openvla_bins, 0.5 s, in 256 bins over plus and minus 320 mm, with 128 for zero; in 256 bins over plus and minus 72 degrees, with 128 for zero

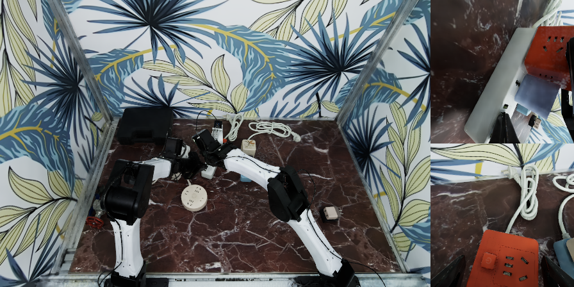R 9 4 1026, 10 -25 96, 99 12 -7, 82. L -45 95 1006, 70 10 71, 55 -71 -44, 0. Camera 890, 2 -62 -78

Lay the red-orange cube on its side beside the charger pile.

128 128 128 128 128 128 230 128 128 128 128 128 128 0
